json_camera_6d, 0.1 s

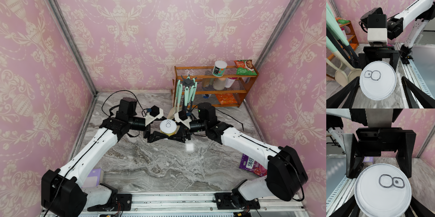R 29 102 708, -97 19 13, -6 -77 64, 73. L 6 82 677, 94 16 29, 6 77 -64, 89. Camera 857, 1 -63 -77
{"right": {"position": [0.029, 0.102, 0.708], "rotation": [-0.215, -0.616, -0.758, -0.064, -0.766, 0.640], "gripper": 0.073}, "left": {"position": [0.006, 0.082, 0.677], "rotation": [0.323, -0.622, -0.713, 0.064, 0.767, -0.639], "gripper": 0.089}}

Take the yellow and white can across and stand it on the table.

{"right": {"position": [0.029, 0.102, 0.708], "rotation": [-0.214, -0.616, -0.758, -0.066, -0.765, 0.640], "gripper": 0.062}, "left": {"position": [0.015, 0.079, 0.682], "rotation": [0.323, -0.630, -0.706, 0.076, 0.761, -0.644], "gripper": 0.089}}
